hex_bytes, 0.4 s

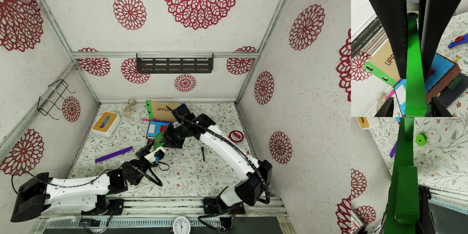R -60 604 352, -69 72 4, 66 65 -37, 8. L -100 643 354, 41 10 91, 65 67 -37, 42. Camera 879, 0 77 64, 100 0 0

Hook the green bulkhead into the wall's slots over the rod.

800800800800800800FFF7F77FF84B8077FB7FD8E2
